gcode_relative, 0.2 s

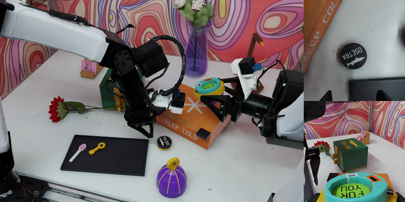R 312 -147 160, 36 93 -5, 93 -36 -1, 80. L 228 -1 71, 4 -33 -94, -99 -13 0, 47. Camera -243 -130 566, 74 20 -64, 26 -97 0

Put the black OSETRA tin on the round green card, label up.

T1 G91 G1 X0.0 Y0.0 Z0.0 A0.0 B0.0 C0.0 S39.6
T2 G91 G1 X0.2 Y-2.0 Z-1.2 A0.0 B0.0 C0.0 S47.2
